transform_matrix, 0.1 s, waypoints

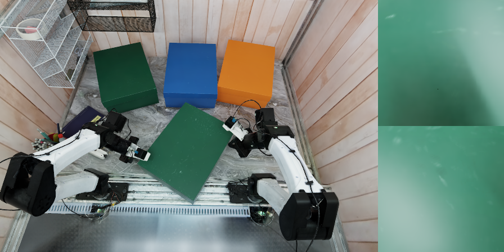R 173 -210 93, 22 54 -81, 79 -59 -18, 0. L 127 136 62, -12 -71 -69, -90 37 -23, 0. Camera -174 -43 860, 49 1 -87, 2 -100 0
right matrix: 0.575 0.788 0.219 0.173 0.602 -0.589 0.539 -0.210 0.554 -0.178 -0.813 0.093; gripper: 0.000
left matrix: -0.421 -0.900 -0.115 0.127 -0.598 0.371 -0.710 0.136 0.682 -0.230 -0.694 0.062; gripper: 0.000

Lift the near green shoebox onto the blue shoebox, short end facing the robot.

right matrix: 0.538 0.818 0.204 0.170 0.603 -0.542 0.586 -0.213 0.590 -0.192 -0.784 0.116
left matrix: -0.520 -0.845 -0.125 0.124 -0.541 0.439 -0.718 0.145 0.662 -0.305 -0.685 0.062; gripper: 0.013
